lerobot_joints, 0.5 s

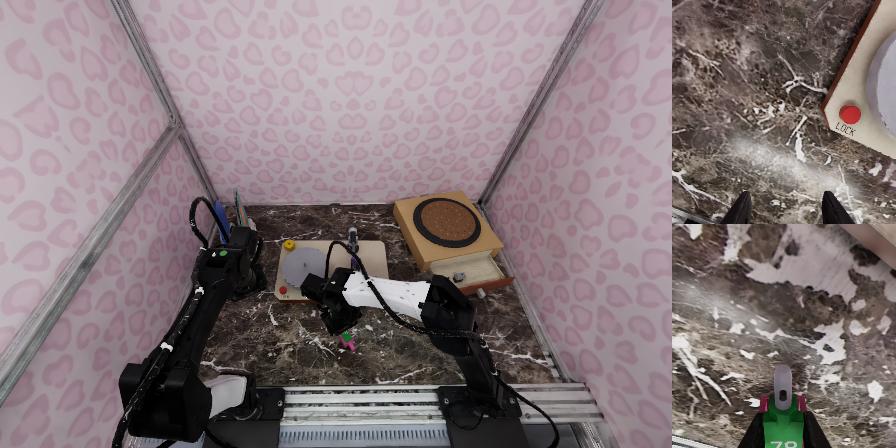R joints 62 123 97 -67 -1 32, 184 49 56, -5 -3 -100, 50 -86 1, 22. L joints -5 72 64 -67 -8 -29, 254 304 175, 25 11 -96, 42 -91 1, 42. Camera -115 61 888, 65 0 -76, -1 -100 -1
{"right_j1.pos": 61.8, "right_j2.pos": 123.2, "right_j3.pos": 96.8, "right_j4.pos": -66.9, "right_j5.pos": -0.7, "right_j6.pos": 31.7, "right_grip.pos": 23, "left_j1.pos": -5.2, "left_j2.pos": 72.0, "left_j3.pos": 64.0, "left_j4.pos": -67.2, "left_j5.pos": -8.3, "left_j6.pos": -28.8, "left_grip.pos": 45}

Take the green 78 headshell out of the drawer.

{"right_j1.pos": 62.2, "right_j2.pos": 124.2, "right_j3.pos": 93.8, "right_j4.pos": -63.7, "right_j5.pos": -0.4, "right_j6.pos": 32.4, "right_grip.pos": 21, "left_j1.pos": -5.2, "left_j2.pos": 72.0, "left_j3.pos": 64.0, "left_j4.pos": -67.2, "left_j5.pos": -8.3, "left_j6.pos": -28.8, "left_grip.pos": 46}
